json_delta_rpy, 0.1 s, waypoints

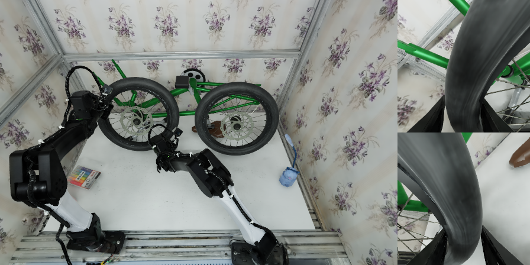R 482 130 71, 91 22 -35, -10 -71 -69, 56. L 504 385 280, 94 16 -30, -3 -83 -56, 56. Camera -156 -99 840, 67 5 -74, 8 -100 0

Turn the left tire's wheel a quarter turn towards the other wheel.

{"right": {"position": {"x": -1.5, "y": -0.3, "z": -12.3}, "rotation": {"roll": -0.3, "pitch": 1.6, "yaw": -0.4}, "grip": 0.16}, "left": {"position": {"x": 4.8, "y": -0.7, "z": -13.3}, "rotation": {"roll": -0.4, "pitch": 2.5, "yaw": -0.1}, "grip": 0.17}}
